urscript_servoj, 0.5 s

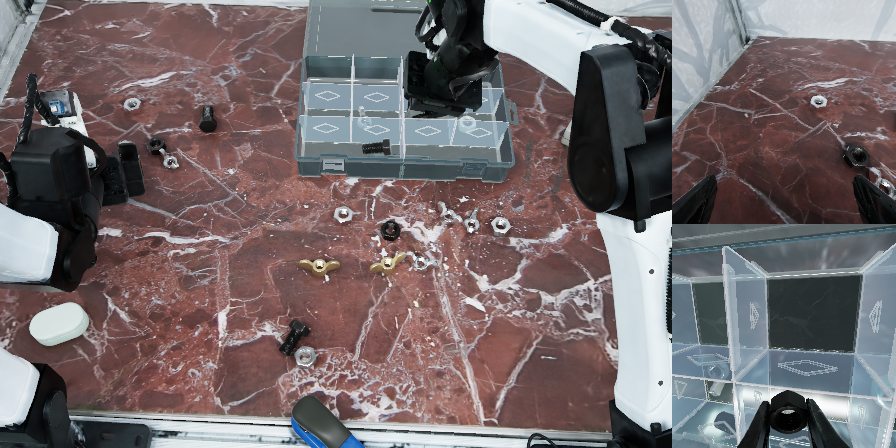R joints 21 133 111 -49 -8 22, 482 -97 47, 24 24 -94, 3 -97 -24, 23. L joints 0 91 18 48 -16 -4, 364 346 67, 86 27 -42, 27 -96 -6, 95. Camera -124 -5 708, 53 3 -85, 5 -100 0
servoj([0.3713, 2.3238, 1.9296, -0.8612, -0.1376, 0.3789]) # right
rq_move(193) # right
servoj([0.0059, 1.5838, 0.3073, 0.8307, -0.2785, -0.0635]) # left
rq_move(0) # left

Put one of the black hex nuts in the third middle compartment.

servoj([0.3627, 2.3273, 1.9026, -0.7985, -0.1575, 0.3771]) # right
rq_move(224) # right
